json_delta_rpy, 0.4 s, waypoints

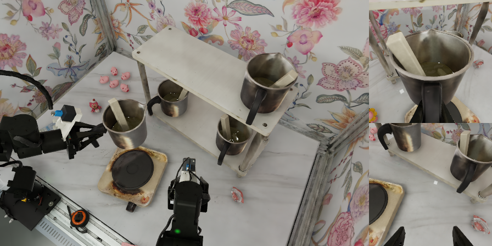R 262 -195 222, 74 34 -58, 44 -90 3, 54. L 229 96 288, 80 -50 -33, -53 -85 2, 18. Camera 51 -301 880, 47 28 -84, 51 -86 0

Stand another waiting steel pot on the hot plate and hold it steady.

{"right": {"position": {"x": 34.3, "y": -8.7, "z": -5.0}, "rotation": {"roll": 3.3, "pitch": -6.1, "yaw": -7.0}, "grip": 0.59}, "left": {"position": {"x": 22.3, "y": 1.6, "z": 80.0}, "rotation": {"roll": -2.7, "pitch": -2.8, "yaw": 1.0}, "grip": 0.00}}
